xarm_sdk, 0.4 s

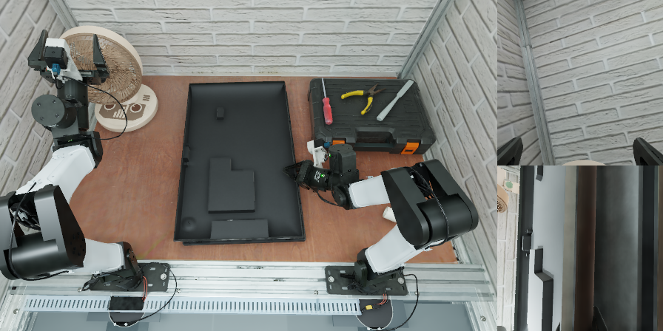R 297 -116 45, 44 77 -47, 5 -54 -84, 9. L 411 376 417, 86 4 51, 18 -95 -24, 89. Camera -136 -18 824, 50 2 -86, 2 -100 -1
right.set_servo_cartesian([297.2, -116.2, 45.0, -119.3, -16.1, -21.0])
right.set_gripper_position(89)
left.set_servo_cartesian([410.9, 375.7, 416.8, -25.1, -56.0, -148.1])
left.set_gripper_position(843)

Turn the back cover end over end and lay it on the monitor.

right.set_servo_cartesian([297.5, -116.8, 45.1, -119.4, -15.8, -21.3])
right.set_gripper_position(343)
left.set_gripper_position(849)
